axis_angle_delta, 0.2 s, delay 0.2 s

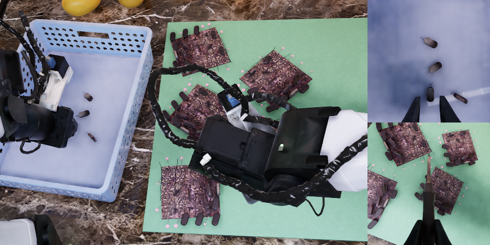R 165 -26 108, 52 6 -85, 45 -86 22, 15. L 254 332 38, 43 -9 -90, -23 -97 0, 26. Camera -121 -3 736, 48 14 -87, 7 -99 -12

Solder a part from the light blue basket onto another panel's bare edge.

right position: 0.0 0.0 0.0; gripper: 0.0
left position: -0.2 0.0 -1.8; rotation: -0.04 0.78 0.63 0.8; gripper: 2.7
